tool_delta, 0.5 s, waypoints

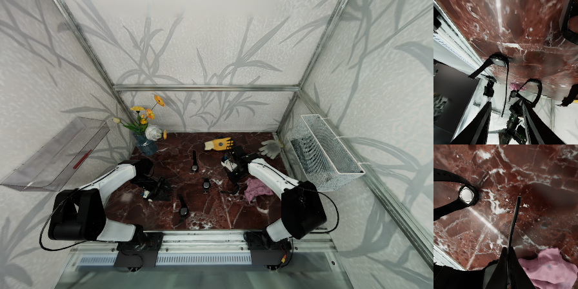R 86 702 335, -26 96 12, 74 12 66, 3. L -244 684 238, 71 67 -21, 2 28 96, 47. Camera 800, 0 77 64, 100 0 0

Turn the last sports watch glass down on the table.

R588524511530547487497 L500500500500500500501
